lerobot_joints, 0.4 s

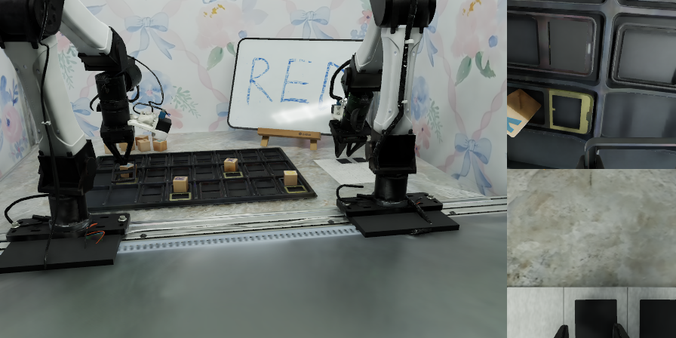R joints -7 90 43 -18 -5 -10, 332 -330 29, 41 3 -91, 7 -100 0, 31. L joints -17 75 46 -53 -1 68, 221 237 75, 13 -3 -99, -99 -7 -13, 5. Camera -756 90 373, 93 -15 -32, -16 -99 0
{"right_j1.pos": -6.7, "right_j2.pos": 90.5, "right_j3.pos": 43.0, "right_j4.pos": -17.8, "right_j5.pos": -4.5, "right_j6.pos": -10.0, "right_grip.pos": 33, "left_j1.pos": -16.6, "left_j2.pos": 74.8, "left_j3.pos": 46.2, "left_j4.pos": -52.6, "left_j5.pos": -1.2, "left_j6.pos": 68.4, "left_grip.pos": 5}

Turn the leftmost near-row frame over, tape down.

{"right_j1.pos": -6.8, "right_j2.pos": 90.8, "right_j3.pos": 43.0, "right_j4.pos": -17.0, "right_j5.pos": -4.7, "right_j6.pos": -10.5, "right_grip.pos": 34, "left_j1.pos": -17.0, "left_j2.pos": 80.7, "left_j3.pos": 40.5, "left_j4.pos": -45.4, "left_j5.pos": -2.8, "left_j6.pos": 72.1, "left_grip.pos": 0}
